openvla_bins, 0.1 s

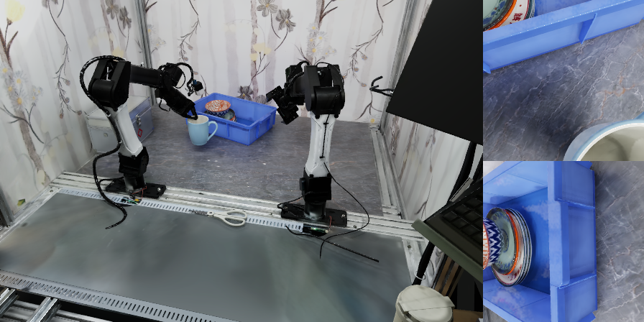R 138 -202 1407, -32 19 93, 58 82 3, 94. L -190 -178 1412, 53 47 71, 61 37 -70, 9. Camera 732, 0 -85 -52

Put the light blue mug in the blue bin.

128 128 128 128 128 128 255 137 111 129 128 121 124 0
